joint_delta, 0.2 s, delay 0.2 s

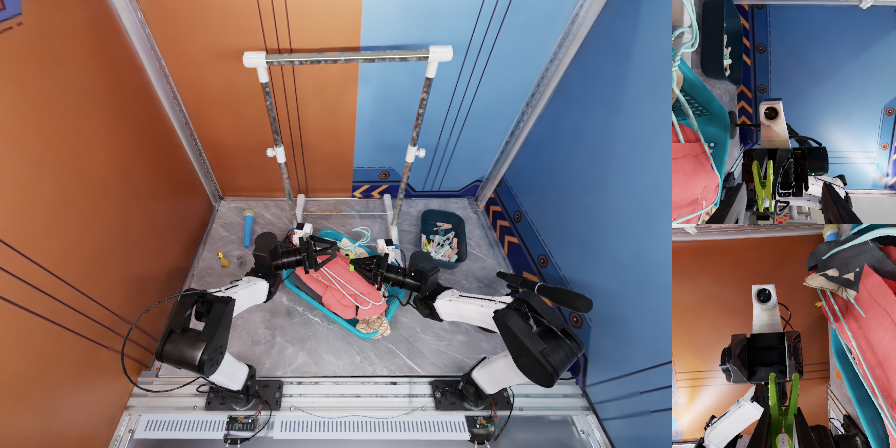R joints 34 88 34 50 -36 91, 288 6 209, 35 94 -5, -6 -3 -100, 14. L joints -15 89 38 49 61 -90, 323 70 228, 25 -97 -1, 1 -1 100, 52. Camera -127 57 878, 64 0 -76, 0 -100 0

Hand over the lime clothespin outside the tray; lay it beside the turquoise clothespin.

R501494505513495497486 L500500500500500500501
